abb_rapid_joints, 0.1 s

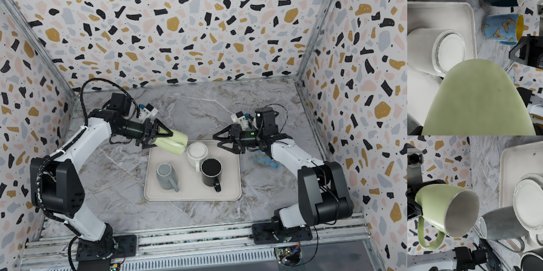R joints 8 80 43 -4 -63 52, 293 -111 183, 21 93 -31, -6 -30 -95, 54. L joints -16 98 78 -50 54 -19, 313 78 198, -3 -84 -54, -10 -54 84, 76. Camera -171 -40 943, 54 -2 -84, -8 -100 -2
T_ROB_R: MoveAbsJ [8.0,80.4,42.8,-4.3,-63.3,51.9], vmax, fine, tool0;
T_ROB_R: g_MoveTo 54.0;
T_ROB_L: MoveAbsJ [-15.5,98.1,77.5,-49.5,54.4,-19.1], vmax, fine, tool0;
T_ROB_L: g_MoveTo 75.8;

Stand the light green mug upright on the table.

T_ROB_R: MoveAbsJ [11.7,80.5,36.3,28.1,-63.7,75.1], vmax, fine, tool0;
T_ROB_R: g_MoveTo 54.2;
T_ROB_L: MoveAbsJ [-13.4,90.9,63.1,-18.9,67.5,-42.4], vmax, fine, tool0;
T_ROB_L: g_MoveTo 34.8;
